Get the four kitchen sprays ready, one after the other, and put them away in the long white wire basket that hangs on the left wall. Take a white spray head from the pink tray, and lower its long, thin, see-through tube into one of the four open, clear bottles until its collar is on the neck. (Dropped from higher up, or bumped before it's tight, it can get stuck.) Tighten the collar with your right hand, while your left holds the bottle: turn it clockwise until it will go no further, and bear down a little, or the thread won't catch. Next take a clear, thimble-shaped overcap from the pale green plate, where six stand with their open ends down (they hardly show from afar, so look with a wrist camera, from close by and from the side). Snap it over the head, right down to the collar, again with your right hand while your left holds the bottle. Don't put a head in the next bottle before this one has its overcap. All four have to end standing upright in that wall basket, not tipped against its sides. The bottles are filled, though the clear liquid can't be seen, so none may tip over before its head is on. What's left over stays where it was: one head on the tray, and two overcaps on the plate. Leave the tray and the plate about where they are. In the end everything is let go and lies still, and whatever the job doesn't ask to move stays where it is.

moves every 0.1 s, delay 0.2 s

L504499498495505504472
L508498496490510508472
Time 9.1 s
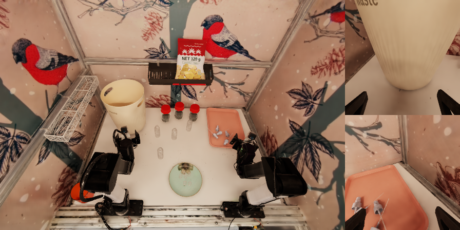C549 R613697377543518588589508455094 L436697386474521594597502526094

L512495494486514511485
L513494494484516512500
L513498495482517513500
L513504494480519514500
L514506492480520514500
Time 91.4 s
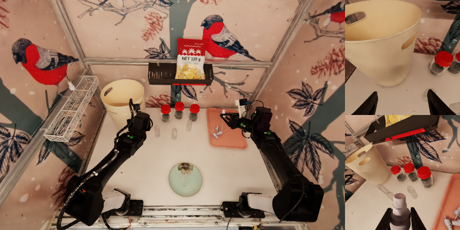C549 R569651382437527573576539551025 L459665387481543588598502520066

R485467496518491504490 L527522499501508498500
R485466495519490504490 L527520499501508498500
R484466494519489504490 L530520499502509497500
R482465492520488505490 L539525498501512498500
R485469494517490504490 L530522498500510498500
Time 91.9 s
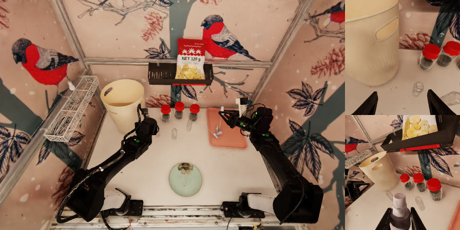C549 R564644381429513569569536563025 L470673387491543590600501509066

R485470493517490503490 L529521498501510498500
R485470493518489503490 L531520499502510498500
R482470492519488503490 L538526498501512498500
R486477495515490502490 L530522497500510499500
R486479495514490502490 L529520497501510498500
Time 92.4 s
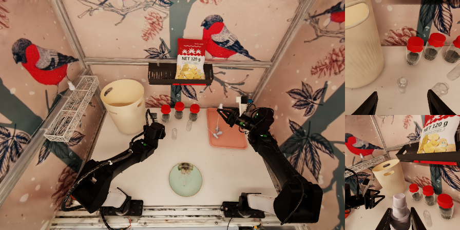C549 R559636379421499562559527576025 L482681386502543590600501497066

R486478495515490501490 L531519497502511498500
R484476494516489501490 L536524496501512498500
R487478495515491501490 L529522496500510499500
R489477496514492501490 L524517496501509499500
R491476496514493501490 L521513497502508498500
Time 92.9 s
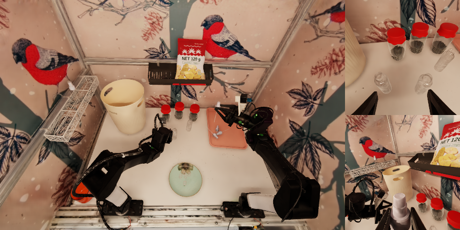C549 R554631376415490551549518585025 L494691386513544589599501485066

R491477497513493501490 L521514496501508498500
R492478497513494501490 L518515495500507499500
R493480498511495500490 L515512495500506499500
R494482498510495500490 L512510495500506499500
R495483499509496500490 L511509495500505499500
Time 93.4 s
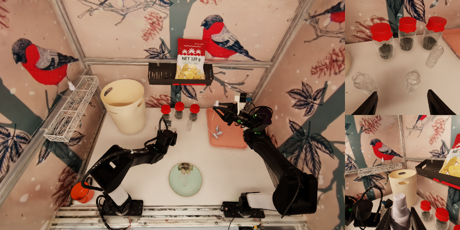C549 R551627374411485543542510590025 L501695386520544588597500477066

R495485500509496501490 L511509495500505499500
R495486500508496501490 L511510495500505500500
R495486500508497501490 L511510495500505500500
R496486501507498500490 L508508496500504500500
R497487501506498500490 L505506496500503499500
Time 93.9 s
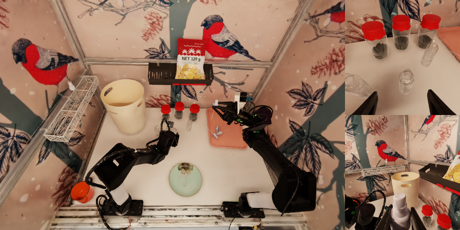C549 R550625374410482539539506592025 L505698386524544587596500474066

R498489502506499500490 L504503496
R499492503505499500490 L503503496
R499493503504499500490 L502504496
R499493503504499500490 L502504496
R499493502504499501490 L502505496
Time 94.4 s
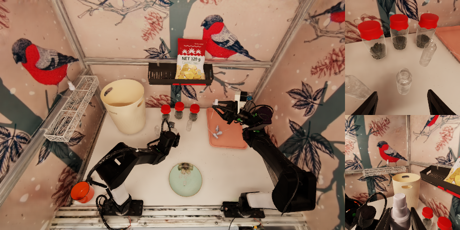C549 R550623373409481537537504593025 L506698386525543587596500472066

R499495501503500501490 L501505496
R499497500 L501503498
R500498500 L500502499
hold
hold
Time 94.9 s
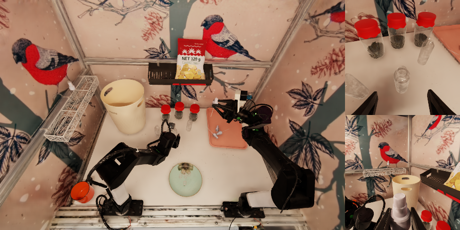C549 R549622374409480536537500593025 L506699385527543586596499471066

hold
hold
L502511504506497499500
L504522509512494498500
L504531513516491497500
L503524517520489495500
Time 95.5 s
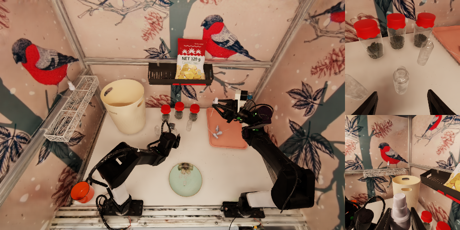C549 R549621374409479536536500593025 L507700385527542587596499471066

L501498517520491492500
L502486518521491490500
L503482519521492490500
L503488517517493492500
L502492516514494494500
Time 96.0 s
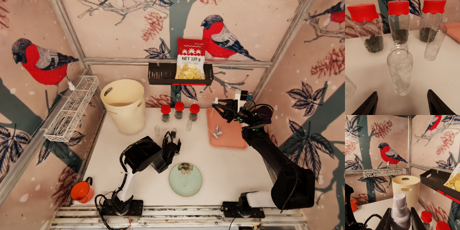C549 R549621374409479536537500593025 L508717388521531593597503477066

L502488515513495494500
L503488516512496494500
L500491512509497496500
L499493511507497497500
L500493511507498498500
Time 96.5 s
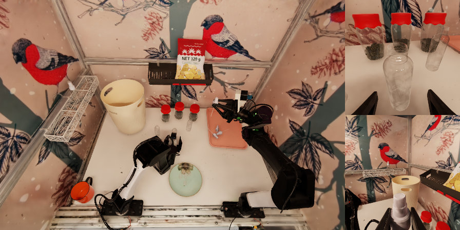C549 R549621374409479536537500593025 L510719393518515597598501481066

L500496513506497498500
L498499514506497498500
L496498512504497499500
L495496510503497499500
L495493508503498499500
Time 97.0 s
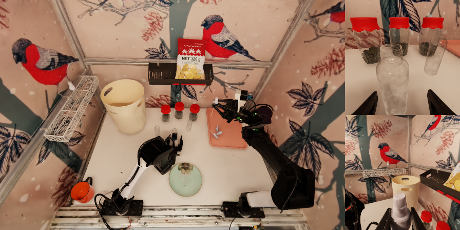C549 R549621374409479536537501593025 L512720395519509598598500481066

L496493507503498498500
L496494507502498499500
L496495507502498499500
L497495506
L498497504
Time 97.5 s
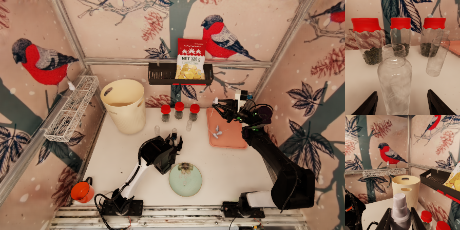C549 R549621374409479536537501593025 L511719396518508598598501482066

hold
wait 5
L498499500
L497499501
L497498501
L498498500
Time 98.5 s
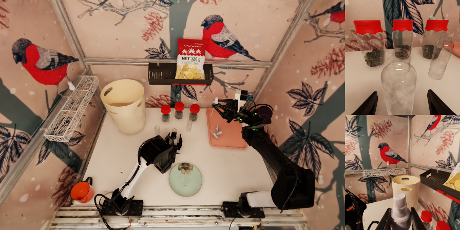C549 R549621374409479536537501593025 L511719397517507598599500483066

L499498499501501499460
L500498498501501499460
L500498498501501499466
L499499498501500499479
L499498498501500499479
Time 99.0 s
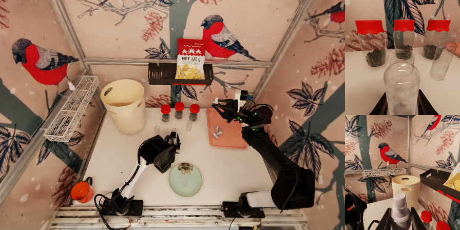C549 R549621374409479536537501593025 L510719398516507598599500484036

L499498498501500499479
L501491498501501499490
L503483498501503499490
L511474494500510499490
L520465490500516500490
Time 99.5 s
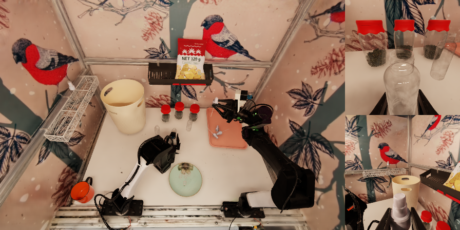C549 R549621374409479536537501593025 L510719398516507598599500484036

L529458489500522499490
L534460487500525501490
L535468485498528503490
L535476483496529505490
L535478482495529506490
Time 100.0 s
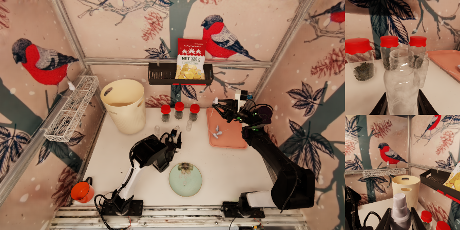C549 R549621374409479536537501593025 L515707394532503595595497468036

L535477481495530506490
L535477479496530506490
L535477478496530506490
L536475479496530505490
L536470479497530504490
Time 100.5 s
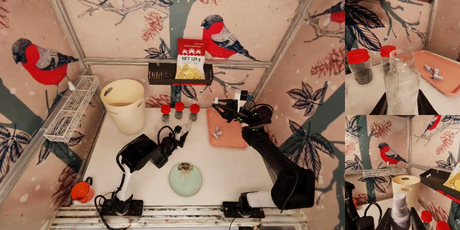C549 R549621374409479536537501593025 L526695387564503577577499436036

L535467479498530504490
L533467478498530504490
L532468476497530504490
L531468475497530503490
L522477480497522503490
